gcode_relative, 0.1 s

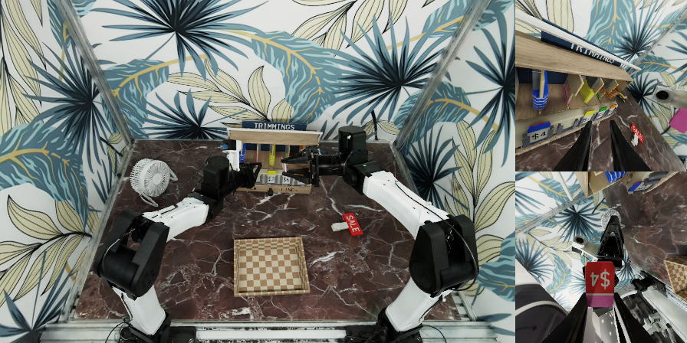R 381 -39 275, 10 98 -20, -46 -13 -88, 30. L 452 45 195, 73 -64 -25, -44 -71 54, 23. Camera -115 58 879, 62 -2 -78, -1 -100 2

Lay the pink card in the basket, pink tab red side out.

T1 G91 G1 X0.3 Y-2.4 Z5.7 A-0.5 B3.6 C-0.3 S20.1
T2 G91 G1 X2.9 Y0.2 Z-0.9 A2.7 B-1.4 C2.6 S21.8
